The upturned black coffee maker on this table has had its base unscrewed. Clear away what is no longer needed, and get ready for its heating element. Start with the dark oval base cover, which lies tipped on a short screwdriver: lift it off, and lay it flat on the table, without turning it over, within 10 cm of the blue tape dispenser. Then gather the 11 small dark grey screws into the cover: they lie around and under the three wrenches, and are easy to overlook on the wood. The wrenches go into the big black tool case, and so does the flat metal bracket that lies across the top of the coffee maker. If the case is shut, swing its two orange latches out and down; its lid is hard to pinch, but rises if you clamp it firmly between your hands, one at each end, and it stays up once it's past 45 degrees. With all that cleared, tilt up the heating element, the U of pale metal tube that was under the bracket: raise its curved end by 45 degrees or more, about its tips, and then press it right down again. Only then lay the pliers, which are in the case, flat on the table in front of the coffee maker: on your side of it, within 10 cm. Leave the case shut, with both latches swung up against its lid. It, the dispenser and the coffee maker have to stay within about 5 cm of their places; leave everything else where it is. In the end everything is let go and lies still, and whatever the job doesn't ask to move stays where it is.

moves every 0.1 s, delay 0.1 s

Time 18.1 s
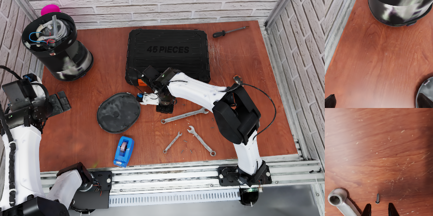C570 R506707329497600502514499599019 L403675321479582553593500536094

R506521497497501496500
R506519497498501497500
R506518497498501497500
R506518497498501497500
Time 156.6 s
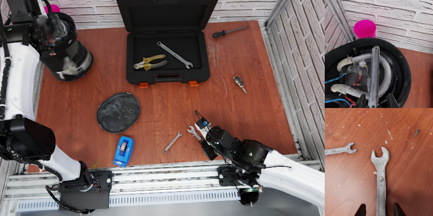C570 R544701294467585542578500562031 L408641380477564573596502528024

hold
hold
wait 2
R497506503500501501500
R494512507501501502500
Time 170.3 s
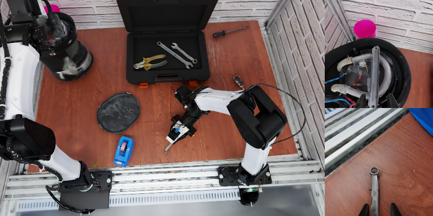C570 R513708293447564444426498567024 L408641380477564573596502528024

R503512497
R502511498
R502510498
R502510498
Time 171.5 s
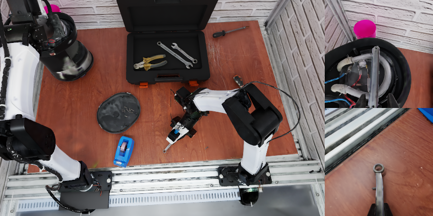C570 R514711292448564443426501567008 L408641380477564573596502528024

R500500500500500500493
R500500500500500500493
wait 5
R503486496498500498493
R506471493496500496493
R507446499498502494493
R506423508501504494493
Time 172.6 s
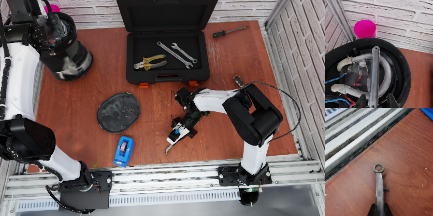C570 R515709291450563441426505567008 L408641380477564573596502528024

R508424539508511491493
R515439561510518486493
R523464579510528482493
R527478585510532480493
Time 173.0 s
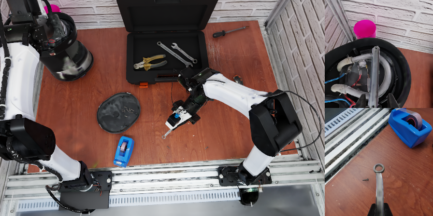C570 R514687305445570454434498575008 L408641380477564573596502528024

R526485588510537482493
R524486593511541484493
R522486597513545489493
R520484603515547493493
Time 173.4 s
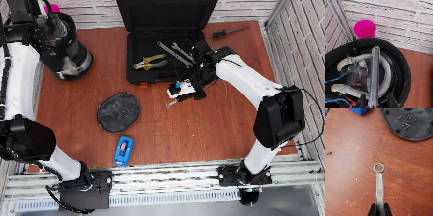C570 R520682331444581481464497593008 L408641380477564573596502528024

R520487607516549499493
R520489611518549503493
R520491611518548508493
R520489612519547511493
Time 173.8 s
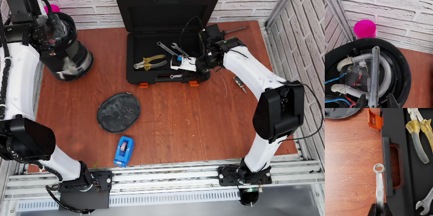C570 R526682358446583514507488599008 L408641380477564573596502528024

R519486613520543514493
R520482614521540517493
R519487605520534517493
R518493594518530516493
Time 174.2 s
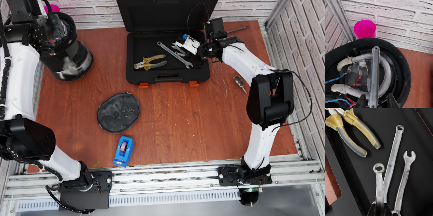C570 R530688386449575542546483587008 L408641380477564573596502528024

R512503569515521512493
R507510551512514508493
R504507535511509504493
R503504527511506503493
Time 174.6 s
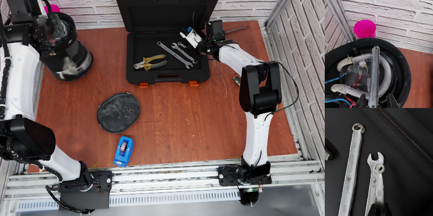C570 R533699401451570553562485577008 L408641380477564573596502528024

R504498523511505502493
R504498520510505501493
R504500517508505501493
R505501515507505501493
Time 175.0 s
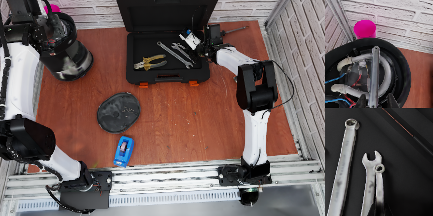C570 R533704403451567555563484576008 L408641380477564573596502528024

R505499515507505500493
R505498514507505500493
R505499513506505500493
R506501512505504500493
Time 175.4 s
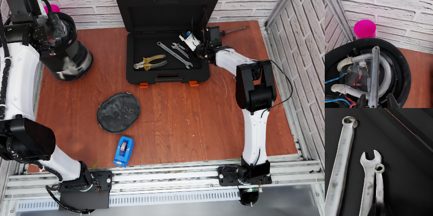C570 R533706404450566556563483576008 L408641380477564573596502528024

R506501511504504500493
R506500510503504500493
R506500509503505499493
R506500509503505499493
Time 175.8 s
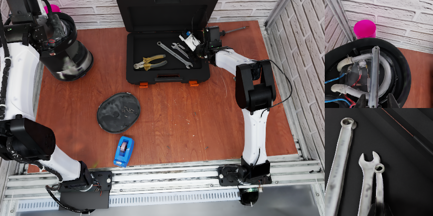C570 R533706405450565557563482575008 L408641380477564573596502528024

R506500509503505499493
R506500509503505499493
R506500508502504499493
R505500506502503499493
R503497504
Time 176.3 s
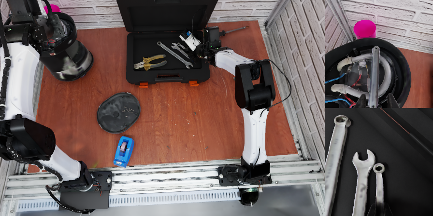C570 R533707406452565559565481574008 L408641380477564573596502528024

R501495504
R500495503
R499495502
R499495502
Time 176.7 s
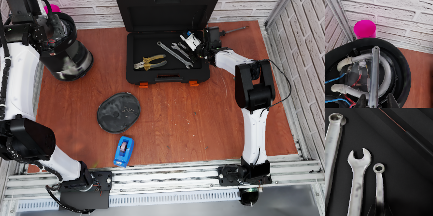C570 R534707407454565560566480572008 L408641380477564573596502528024

R499496501
R499496501
R498497500
R498497500
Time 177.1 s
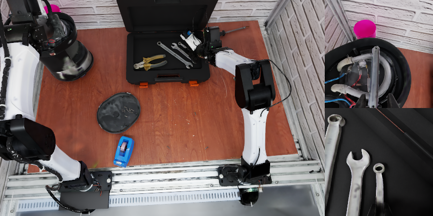C570 R534707407454564561566480572008 L408641380477564573596502528024

R498497500
R498498500
R498498500
R498498500
R499498500
R499498500
R499498500
R499498500
hold
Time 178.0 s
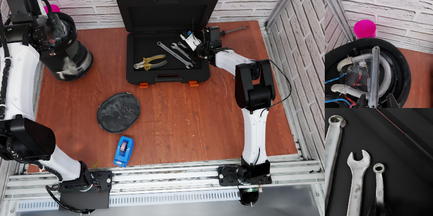C570 R534707407453564561566480572008 L408641380477564573596502528024

R499498500500500500514
R500498500500500500512
R500498500500500500509
hold
hold
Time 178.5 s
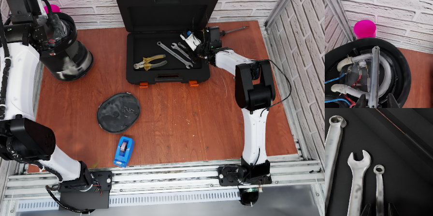C570 R534707407453564561566480573019 L408641380477564573596502528024

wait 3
R501490496498500500500
R501481491496500499500
R502459482494501498500
R503438475493503497500
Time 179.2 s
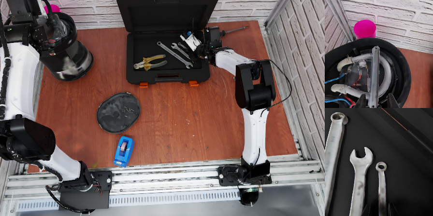C570 R534707405453567558566482573019 L408641380477564573596502528024

R506437454488506495500
R507450435483509493500
R506478415475511490500
R507505402467513488500
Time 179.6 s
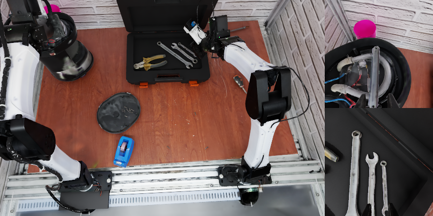C570 R536685394458572555568485572019 L408641380477564573596502528024

R510521400464515485500
R514523400463517484500
R515524403466519483500
R515525406468520482500
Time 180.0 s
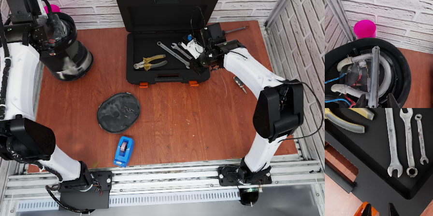C570 R536686367471589534574498567019 L408641380477564573596502528024

R514528408471519482500
R513530410473519482500
R513533417478517484500
R511533425483516486500
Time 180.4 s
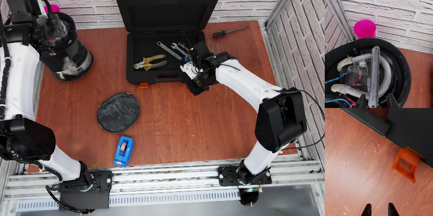C570 R536694342488599511583503555019 L408641380477564573596502528024

R512532447489512489500
R512530467494509492500
R510519486498506495500
R508510494500504496500
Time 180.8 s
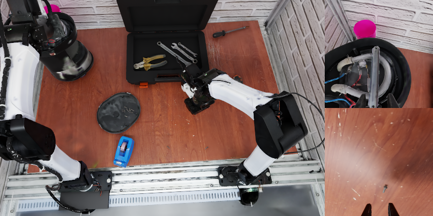C570 R538704325497600499588503547019 L408641380477564573596502528024

R506504497500502496500
R507503495500501496500
R508503494499500495500
R508504493499500495500
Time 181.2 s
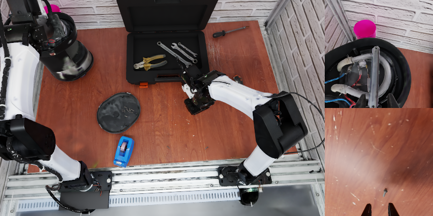C570 R537705326497600501589503545019 L408641380477564573596502528024

R507503493498500496500
R506502493498500497500
R504501495
R503500497
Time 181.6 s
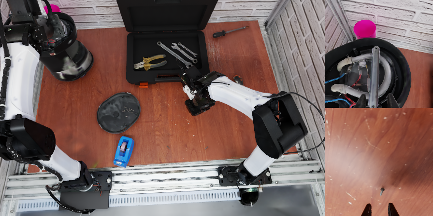C570 R539706325499600500590500544019 L408641380477564573596502528024

R501500498
hold
hold
hold
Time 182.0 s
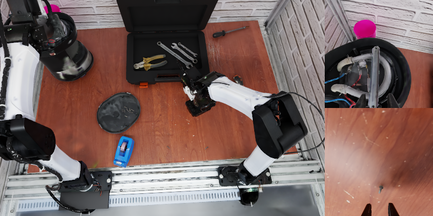C570 R540706324501600499590500544019 L408641380477564573596502528024

hold
R498504503
R497510506501500501500
R498513506
R498517506
R499518503
R500517503
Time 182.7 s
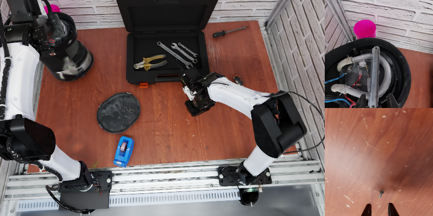C570 R539708325500600500590500544019 L408641380477564573596502528024

R500515503
R500514503
R500513502
R501512501499500499500
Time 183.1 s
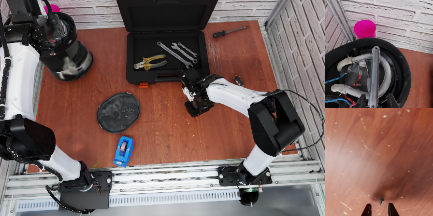C570 R539710325500600501590500544019 L408641380477564573596502528024

R501511501
R501510501
R501509501
R501508501
